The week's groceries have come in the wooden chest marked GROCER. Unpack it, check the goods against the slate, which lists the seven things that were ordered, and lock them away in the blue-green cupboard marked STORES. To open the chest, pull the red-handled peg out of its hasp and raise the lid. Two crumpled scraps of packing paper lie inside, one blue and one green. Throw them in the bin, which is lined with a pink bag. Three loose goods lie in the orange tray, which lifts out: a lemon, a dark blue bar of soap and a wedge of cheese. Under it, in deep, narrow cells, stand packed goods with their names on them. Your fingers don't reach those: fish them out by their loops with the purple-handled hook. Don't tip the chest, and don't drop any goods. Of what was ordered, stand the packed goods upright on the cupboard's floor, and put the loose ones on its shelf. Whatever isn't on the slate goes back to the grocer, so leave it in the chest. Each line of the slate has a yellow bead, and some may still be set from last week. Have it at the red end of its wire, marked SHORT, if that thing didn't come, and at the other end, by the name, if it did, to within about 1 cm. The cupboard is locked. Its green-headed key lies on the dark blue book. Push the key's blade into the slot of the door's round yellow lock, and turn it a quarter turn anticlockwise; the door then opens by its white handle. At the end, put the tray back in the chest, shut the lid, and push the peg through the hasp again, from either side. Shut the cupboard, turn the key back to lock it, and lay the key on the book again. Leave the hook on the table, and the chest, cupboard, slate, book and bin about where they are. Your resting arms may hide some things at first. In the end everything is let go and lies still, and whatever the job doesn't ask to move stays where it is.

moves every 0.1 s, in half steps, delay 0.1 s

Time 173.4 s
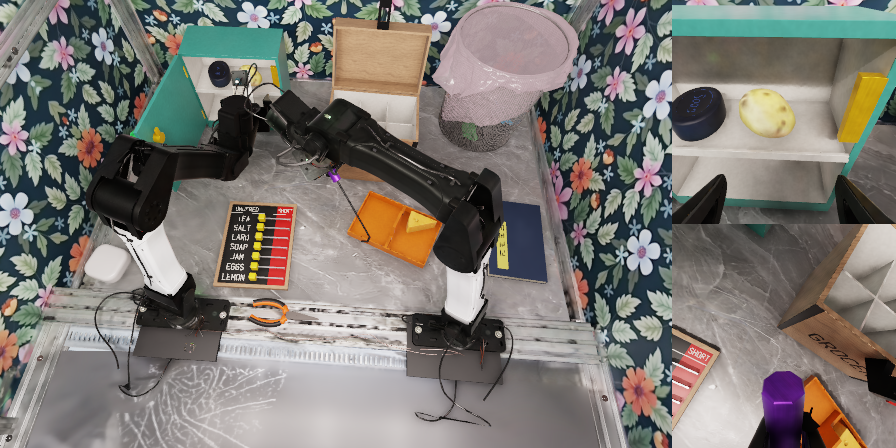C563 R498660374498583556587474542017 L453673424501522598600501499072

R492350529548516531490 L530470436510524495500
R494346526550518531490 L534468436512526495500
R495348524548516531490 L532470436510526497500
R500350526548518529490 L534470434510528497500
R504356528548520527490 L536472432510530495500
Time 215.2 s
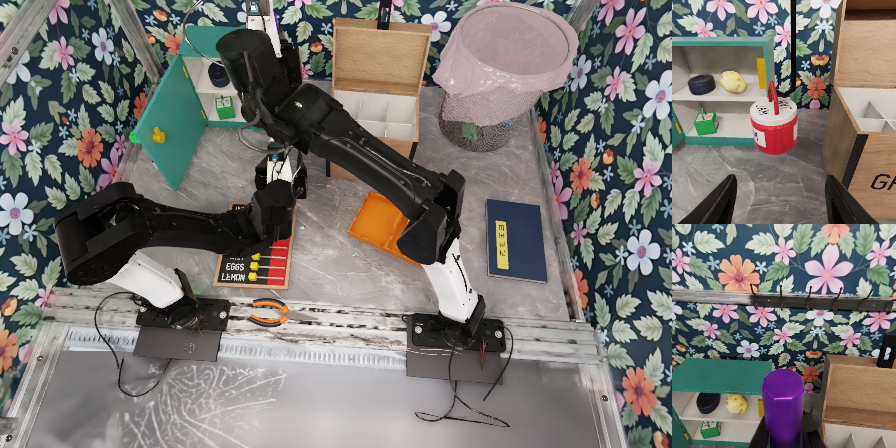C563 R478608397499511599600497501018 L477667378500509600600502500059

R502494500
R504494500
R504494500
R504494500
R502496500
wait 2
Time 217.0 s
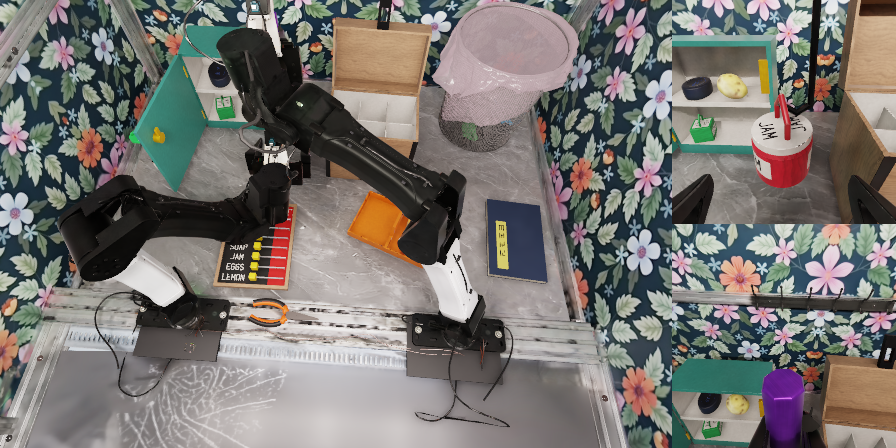C563 R479607397499511599600497502018 L475667388500511599600502500089

L506488530
L508488526
L508486526
L506488530
L504488532
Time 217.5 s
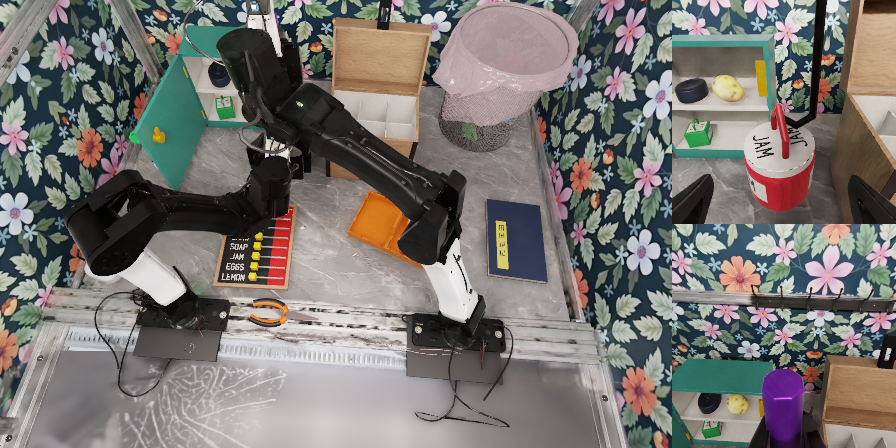C563 R479607397499511599600497502018 L475668392500511599600502499089

L504488530
L505486524
L505486518
L505486514
L503488514
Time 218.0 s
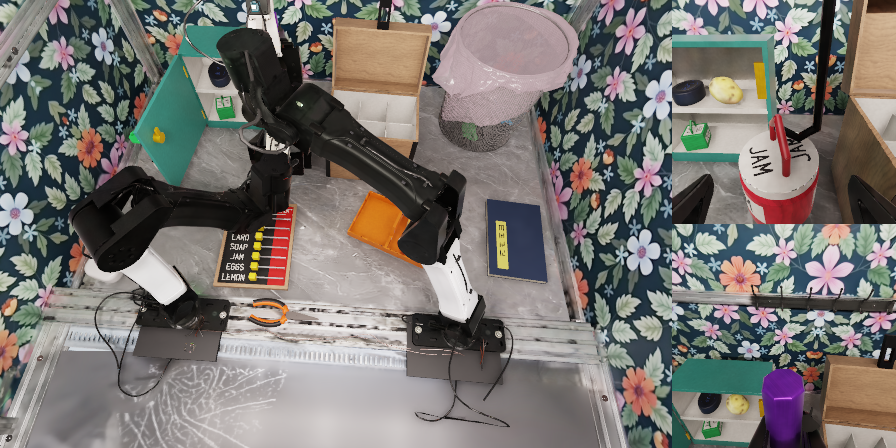C563 R479607397499511599600497502018 L475668394501511599600502499089

L503486514
L503488514
L503488512
L502494506
L500498502
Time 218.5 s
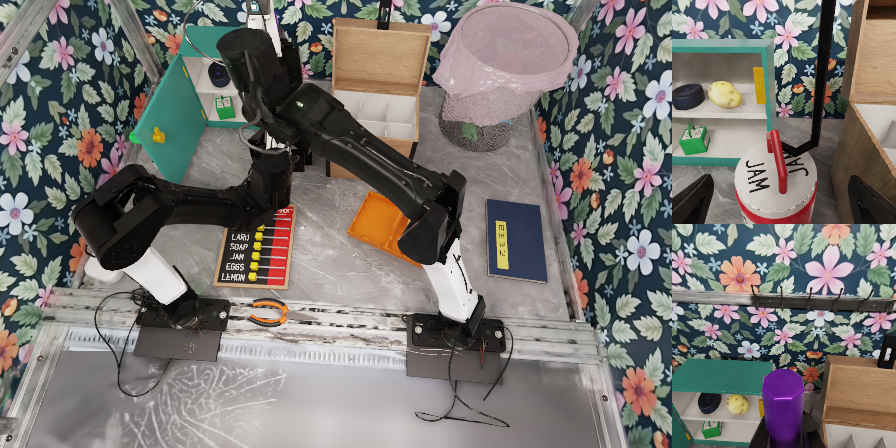C563 R479607397499511599600497502018 L475666395500510600600502500089

hold
hold
L500500500500498500495
L500500500500498500495
L500500500500500500490
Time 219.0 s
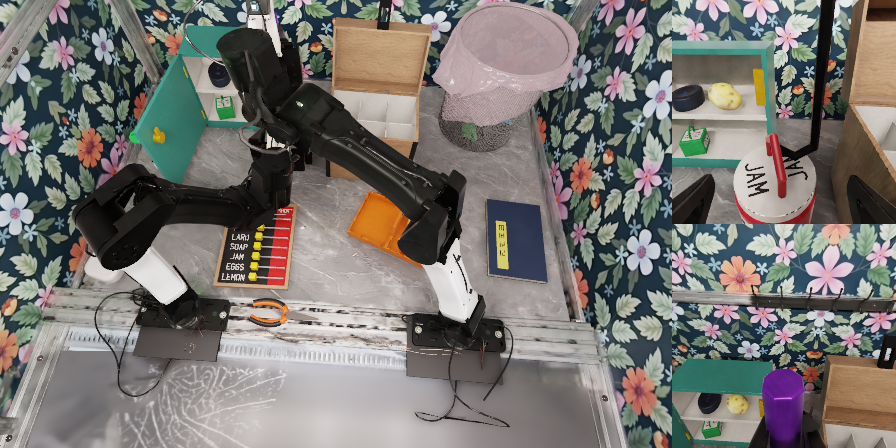C563 R479607397499511599600497502018 L476666396500509600600502500085

L498500500500500500490
L498500500500500500490
L498500500500500500490
L498500500500500500490
L498500500500500500490
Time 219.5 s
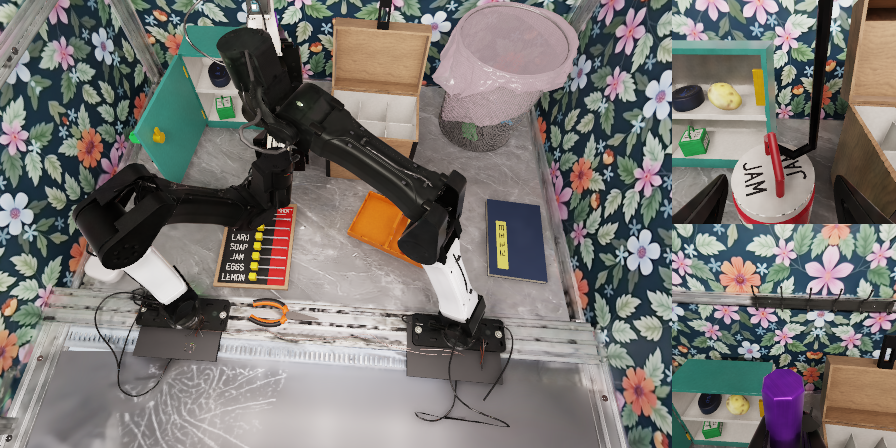C563 R479607397499511599600497502018 L476666396500509600600502500066

L500500500500500500490
L500500500500500500490
L500500498500500500490
L500500498500500500490
L500500498500500500490
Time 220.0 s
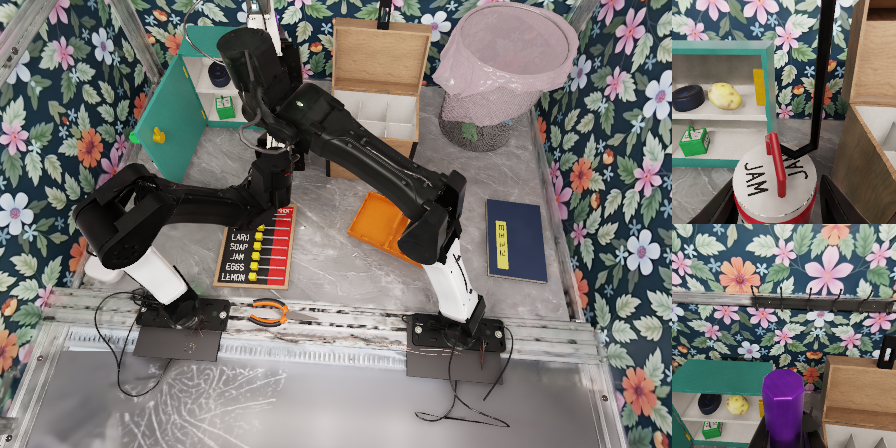C563 R479607397499511599600497501018 L475666396500509600600502500048

L500500498500500500490
L500500498500500500490
L500500498500500500495
L500500498500500500495
L500500500500500500495
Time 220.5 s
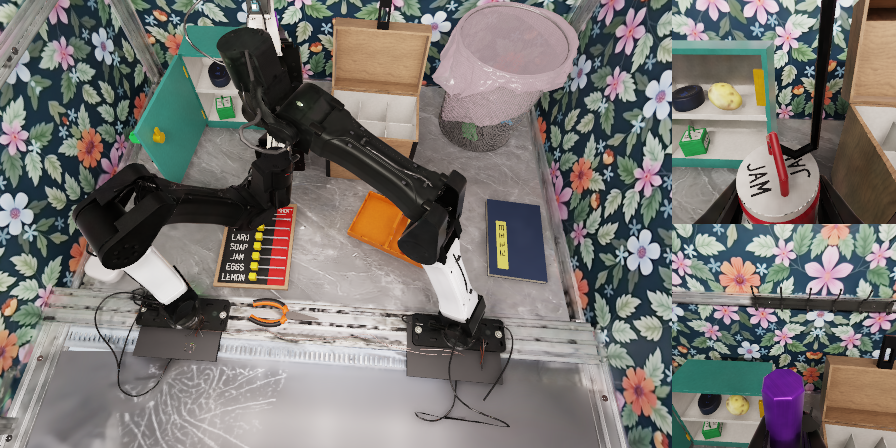C563 R479607397499511599600497501018 L475666396500509600600502500047

L500500500500500500505
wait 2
R500506500
R500512500
R500514500
R502514500
R504506498500500498490
R506502496500500492490
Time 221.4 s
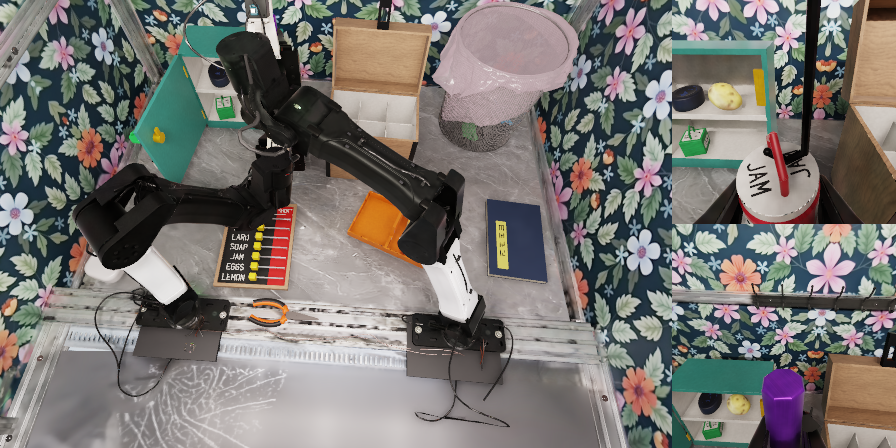C563 R478609398499511599600498501018 L475666396500509600600502500047

R508500496499500486490
R508502496499498482490
R508502496499498478490
R508502496499498482490
R508504496499498486490
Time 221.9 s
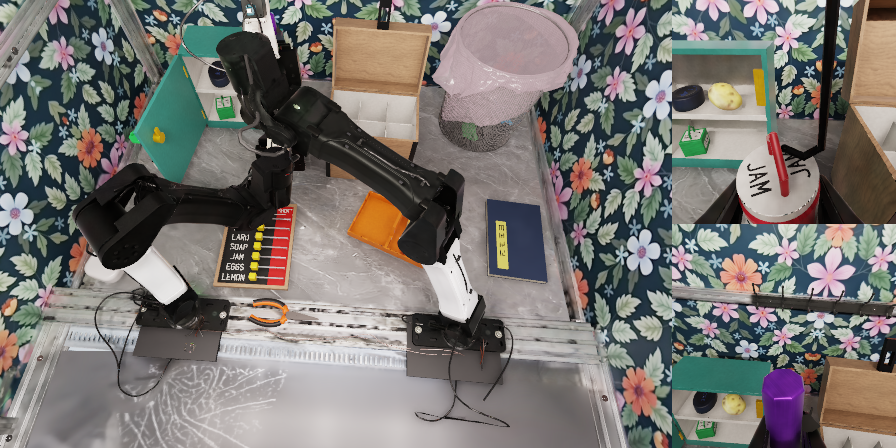C563 R478608398499510599600491502018 L475666396500509600600502500047

R508504496498500492490
R508502496498500494490
R508502496
R508502496
R506502496
R506504496
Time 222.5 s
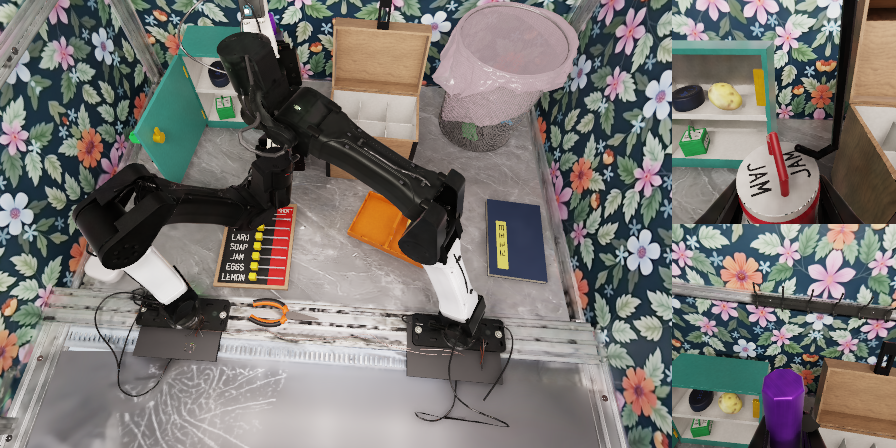C563 R478608397499510599599490502018 L475666396500509600600502500047

R504506498
R500510500
R498510500
R498508500
R498506500
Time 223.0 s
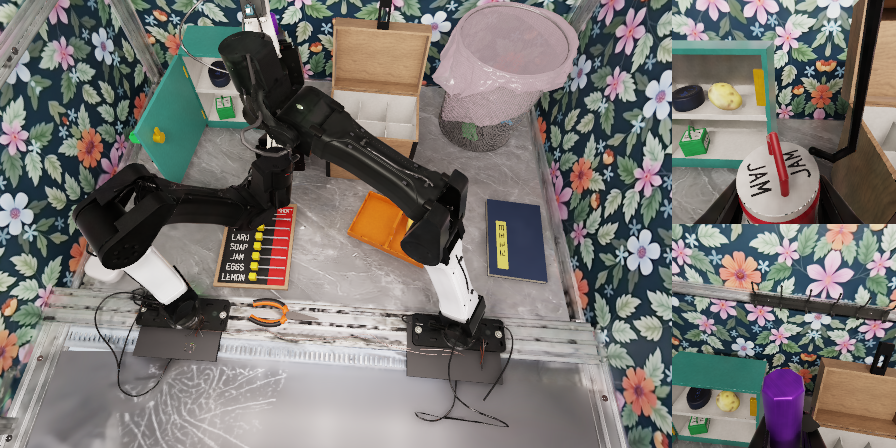C563 R479608397499511599599488502018 L475666396500509600600502500047

hold
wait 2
L500530500
L500560498
L500562498
L494572502
